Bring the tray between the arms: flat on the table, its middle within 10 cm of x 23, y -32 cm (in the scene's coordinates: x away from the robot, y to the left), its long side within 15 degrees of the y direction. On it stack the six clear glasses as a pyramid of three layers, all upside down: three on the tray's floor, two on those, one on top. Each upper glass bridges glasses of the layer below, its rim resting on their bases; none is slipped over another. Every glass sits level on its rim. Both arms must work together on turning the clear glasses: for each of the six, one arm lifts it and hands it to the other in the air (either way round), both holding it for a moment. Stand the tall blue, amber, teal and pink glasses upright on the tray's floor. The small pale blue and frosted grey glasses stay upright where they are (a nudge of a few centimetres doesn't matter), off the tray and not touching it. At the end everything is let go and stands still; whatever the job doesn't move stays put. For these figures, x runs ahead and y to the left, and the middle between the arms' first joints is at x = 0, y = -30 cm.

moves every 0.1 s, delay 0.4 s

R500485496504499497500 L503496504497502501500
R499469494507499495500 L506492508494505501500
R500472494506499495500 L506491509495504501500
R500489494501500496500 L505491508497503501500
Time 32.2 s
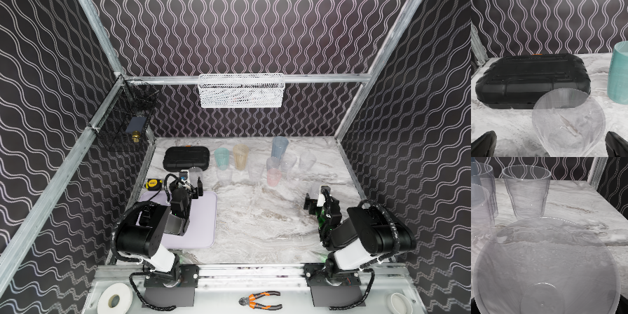C551 R593707360517533593598488486094 L443694375494519598600504505094

R501514494493500497500 L501501503496502501500
R501519494492501498500 L500503502497501501500
R501510496496501498500 L500497503
R501506497497501499500 L499494504
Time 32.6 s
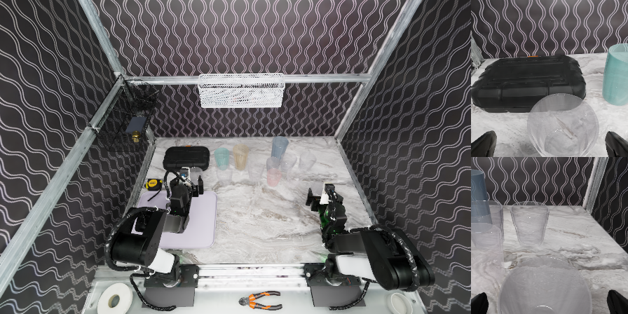C551 R593694360517520596598488486094 L445692376497521598600504502094

R501505497 L499493504
R500502498 L500493504
L500495502
R500497500 L500497501
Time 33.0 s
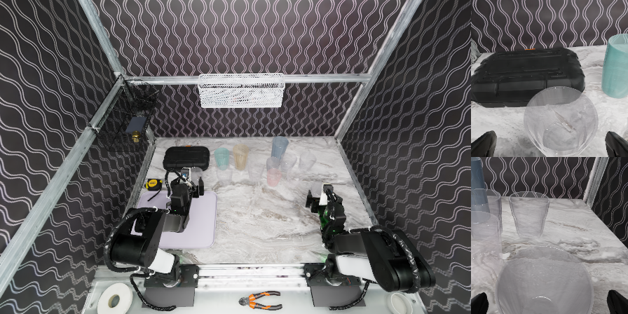C551 R593698359517526595598486486094 L445694376498526597600504501094

R501498500
R500499500
R500499500
hold
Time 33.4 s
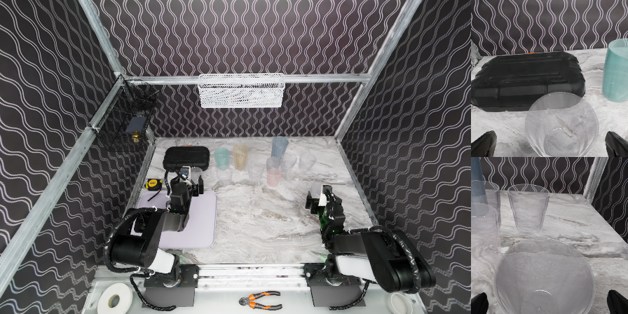C551 R593700358518528594598485486094 L445692377498524597600504501094

R500498501
R500498501
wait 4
R500491496502499498500 L506497506495503501500
R499483491502499497500 L512493512491507502500
R486483484500499497500 L519490518486510503500
R474495477495499496500 L523496517482512504500
R479514481489500496500 L517511507482509504500
R483521483484504497500 L518520503480510505500
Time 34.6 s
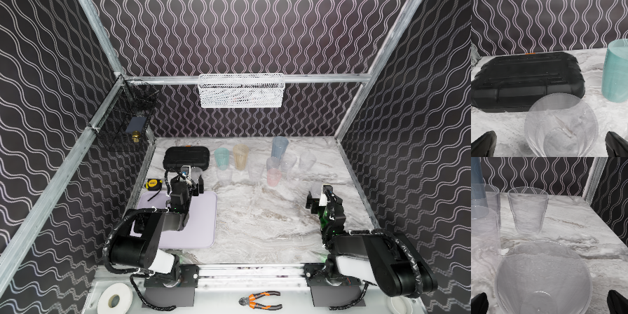C551 R593695358518523596598485485094 L446690379499526597600505499094

R482518486484506498500 L520523503478511505500
R476509489487504499500 L520516507481510504500
R475503492490505500495 L521514508482510504500
R476505493490507501495 L522519504481510504500
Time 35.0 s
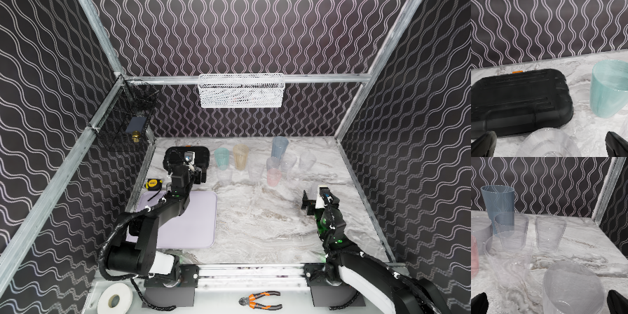C551 R584690352513521597598483490094 L450684386507535594599507490094

R470506493489507501492 L523521505480511504500
R478505495491507501492 L518519502484509503500
R480503496492508501492 L518518502484509503500
R477504495492507502492 L519518502483509504500
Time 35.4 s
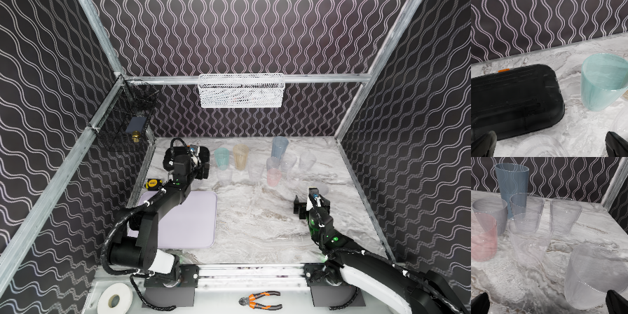C551 R572691350509530595598483496091 L454682390512545589598508482094

R466505494490505501492 L523515507483510504500
R475504495492505501492 L519515503486509503500
R477505495491506501492 L518517501485509503500
R476507494490506500492 L518519501483509504500
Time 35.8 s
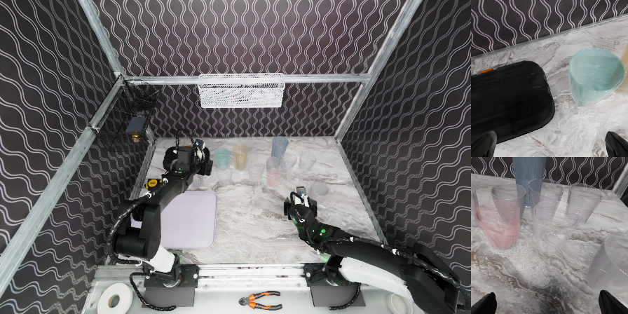C551 R561693349510540591598482497079 L459682394518556581596508474094

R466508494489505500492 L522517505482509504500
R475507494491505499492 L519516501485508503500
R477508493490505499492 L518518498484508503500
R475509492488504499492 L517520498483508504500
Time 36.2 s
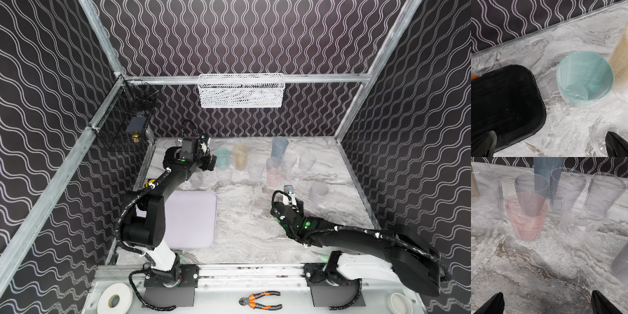C551 R549693348509549587599485498067 L463681398522564574594507466094

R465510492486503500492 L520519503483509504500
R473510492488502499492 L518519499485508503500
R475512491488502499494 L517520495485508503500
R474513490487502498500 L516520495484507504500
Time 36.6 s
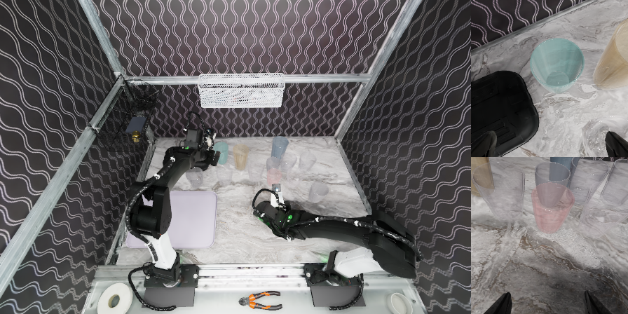C551 R538694347510556582599486497055 L468680402525571565591506459094

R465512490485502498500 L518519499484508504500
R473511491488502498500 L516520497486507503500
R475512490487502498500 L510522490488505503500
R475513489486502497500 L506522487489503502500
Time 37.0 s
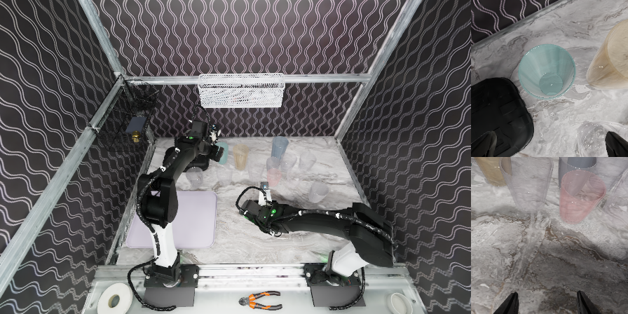C551 R525696347509565576599489498045 L472680406527578556588504453094

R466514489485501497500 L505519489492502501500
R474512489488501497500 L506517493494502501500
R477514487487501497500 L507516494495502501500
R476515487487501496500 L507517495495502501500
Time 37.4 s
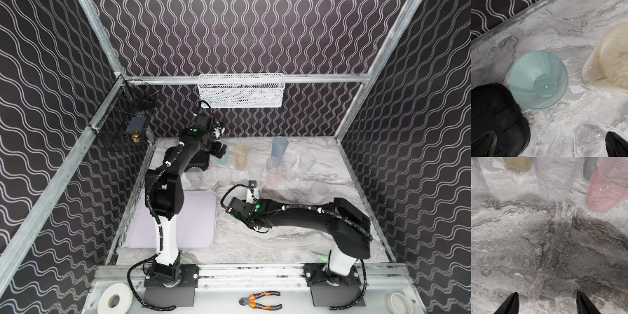C551 R514697346507572570600492498045 L475680408528582550586502449094

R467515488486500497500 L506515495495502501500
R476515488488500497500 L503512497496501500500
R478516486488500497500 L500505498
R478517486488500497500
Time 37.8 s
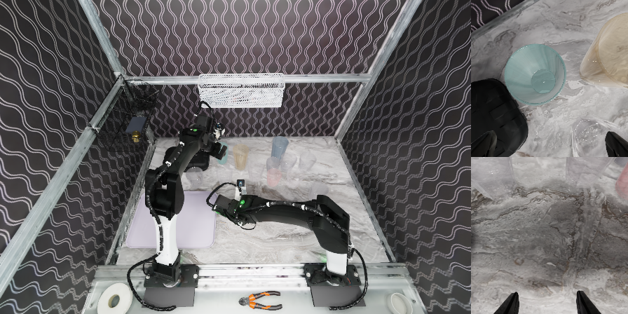C551 R500698345504579561600495499045 L475682406527584548586501448094

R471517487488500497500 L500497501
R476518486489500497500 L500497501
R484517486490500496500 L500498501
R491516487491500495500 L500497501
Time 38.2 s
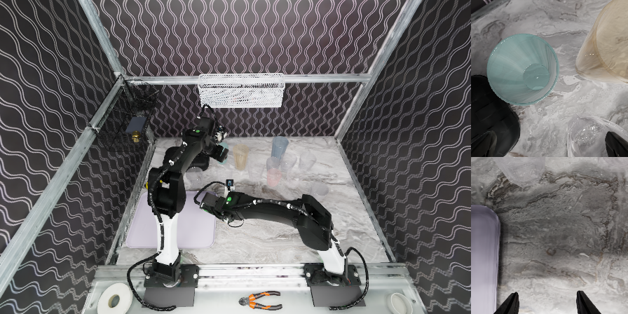C551 R490700344501584555600499501045 L476685405528586544585500447094

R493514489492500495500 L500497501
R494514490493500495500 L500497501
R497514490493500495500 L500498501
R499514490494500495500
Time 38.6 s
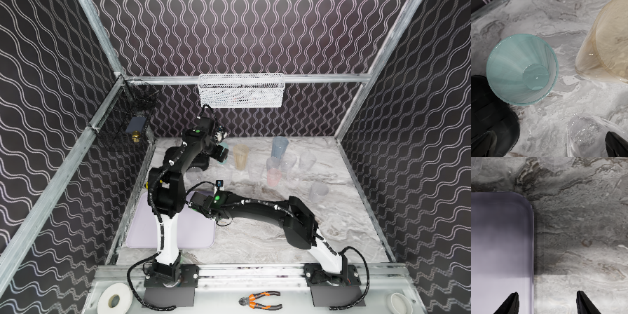C551 R479702343497587549600503502045 L476685405528586544585499447094

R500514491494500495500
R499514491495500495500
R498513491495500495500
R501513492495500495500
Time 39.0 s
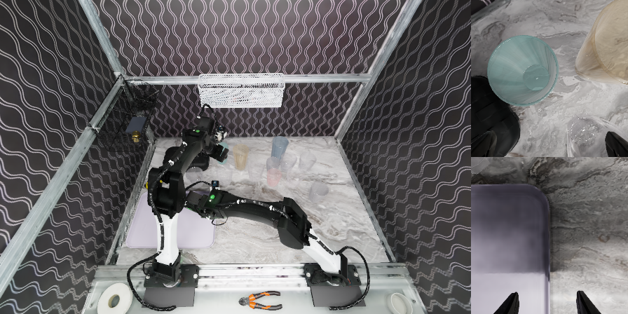C551 R474703342495589545600504503045 L477685405528585544585499447094

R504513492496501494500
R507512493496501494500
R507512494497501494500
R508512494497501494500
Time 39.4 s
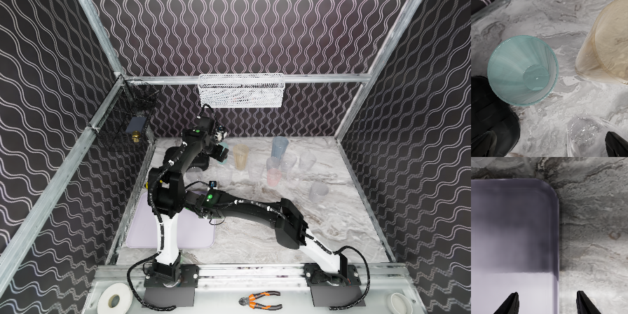C551 R471704341493590543600506503045 L477685405528585544585499447094

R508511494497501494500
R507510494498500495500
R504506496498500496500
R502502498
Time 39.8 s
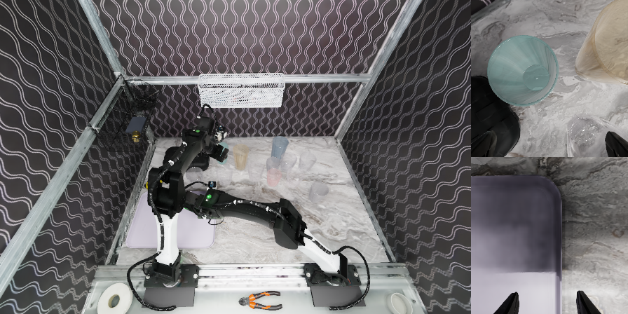C551 R471704341494591542600505503045 L477685405528585544585499447094

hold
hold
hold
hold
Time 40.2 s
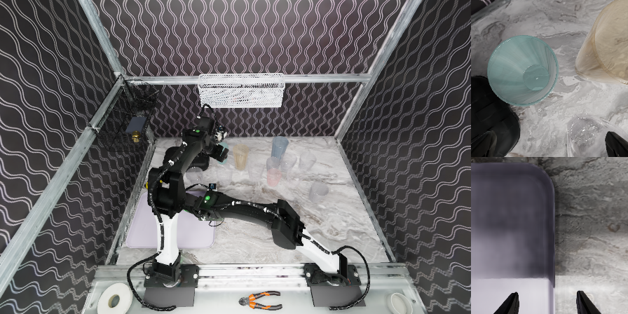C551 R472707339498592540600501503045 L477685405528585544585499447094

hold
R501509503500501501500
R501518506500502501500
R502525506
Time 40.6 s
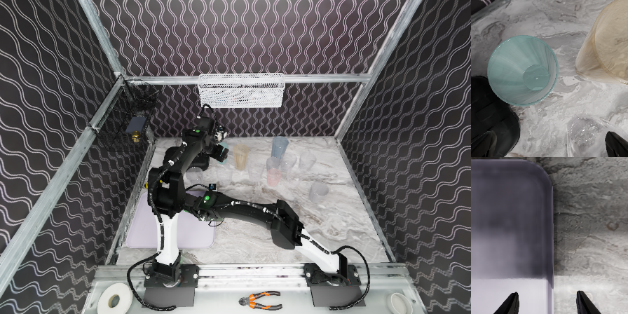C551 R473707339499592539600500503045 L477685405528585544585499447094

R500525506
R498522504
R498519504
R498513504
R499509504
R500506504500501501495
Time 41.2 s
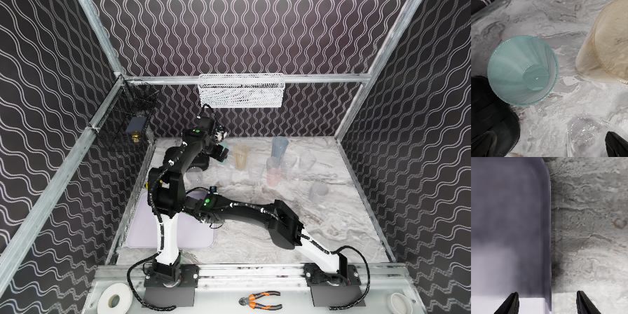C551 R473713339500592539600499502045 L477685405528585544585499447094

R502506503500501501495
R503506503500501500492
R503505503500501500492
R501501504500501501492
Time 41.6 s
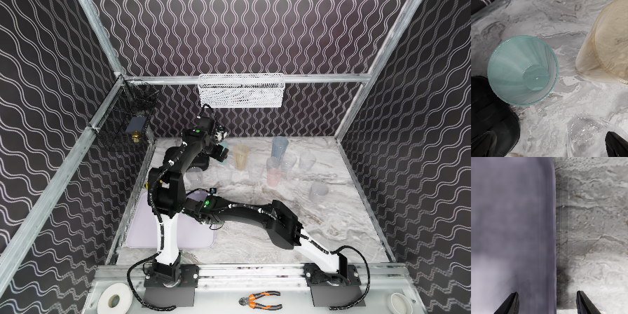C551 R472715339499592539600500502044 L477685405528585544585499447094

R500500503500501501492
R501500501500501500492
R500500500500500500492
R500500499500500500492
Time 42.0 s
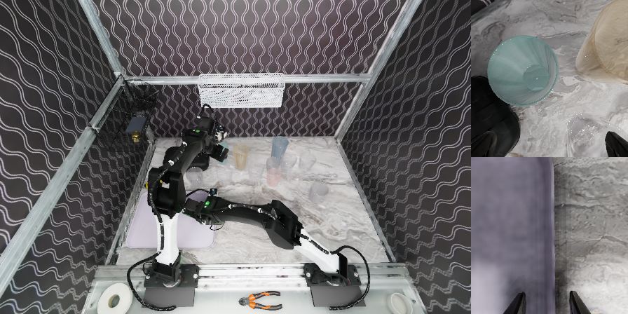C551 R472717339499592539600500502033 L477685405528585544585499447094

R500499499500500500492
R500500499500500500492
R500499499500500500492
R500499499500500500494
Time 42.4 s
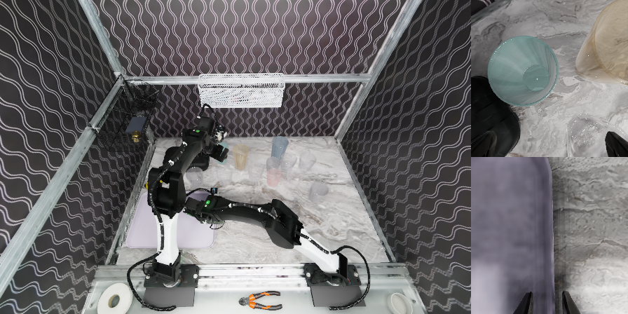C551 R473717340499592539600501501022 L477685405528585544585499447094

R500499500500500500495
R500499500500500500495
R500499500500500500495
hold
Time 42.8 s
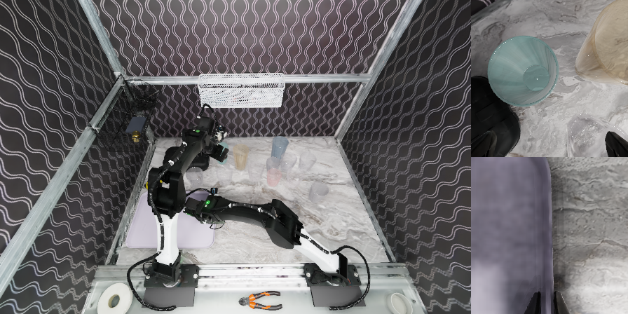C551 R473717340499592539600501501009 L477685405528585544585499447094

hold
hold
R514500499500500500506 L496498502502501499500
R529500498 L492496505503503498500
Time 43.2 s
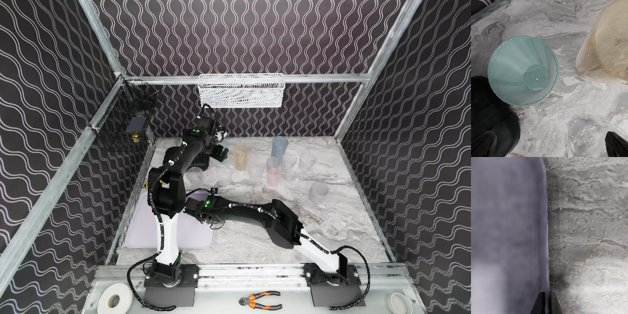C551 R473717340499592539600501501004 L477685405528585544585499447094

R530500497 L492497504503503498500
R537501499 L490497504503503498500
R538501500 L490498504503503498500
R547501499 L492498503503504498500
R537501500500498497500 L494498501502504498500
R536501499500497497500 L494499502502504498500
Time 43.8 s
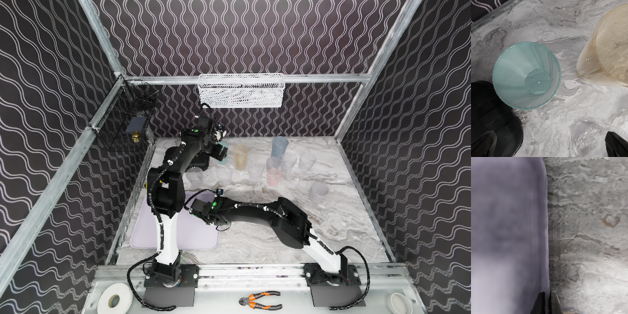C551 R479717339498592540600502500004 L476684407530584546584499446094

R537501498500496498500 L495500503503504497500
R548502496499497497500 L494500504503505497500
R539502498499497496500 L495501503502504498500
R537502498499497496500 L496502504502504498500
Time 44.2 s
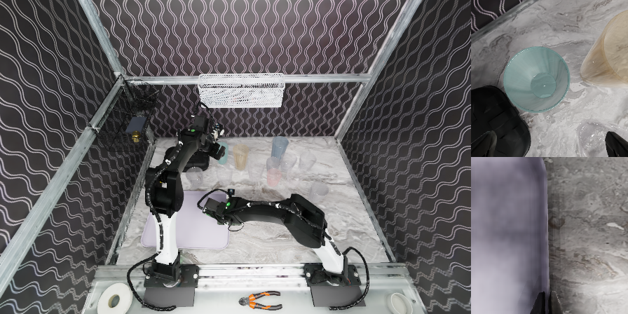C551 R491717339497592540600504499004 L474683409533581547582499443094

R538502497499496497500 L498504505503504498500
R549502495499497497500 L498506508503504497500
R540502496498497496500 L497508506502503498500
R539502496499497496500 L498513506501503498500
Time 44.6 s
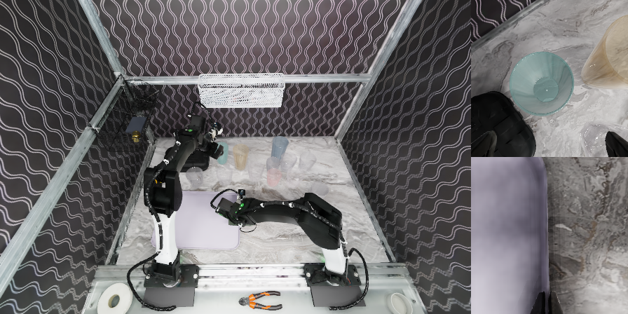C551 R502717338497591540600504499004 L473682410537579549581499441094

R539502496499496496500 L500517507501504498500
R549502494499496496500 L501521509501504498500
R539502495498497496500 L500523507499503499500
R538503495499496496500 L499524504498502500500
